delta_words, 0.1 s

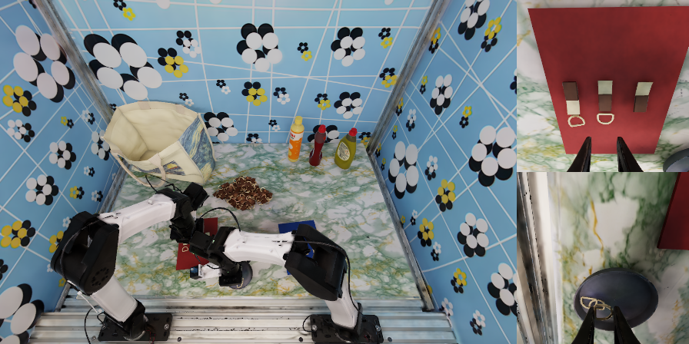R -90 840 260, 1 100 0, -12 0 99, 16. L -234 831 378, 0 100 0, 100 0 9, 24. Camera 886, -1 77 63, 100 1 0

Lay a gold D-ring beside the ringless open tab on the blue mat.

R left 1 down 1 near 1 tipaway 0 close 5 L right 0 close 6
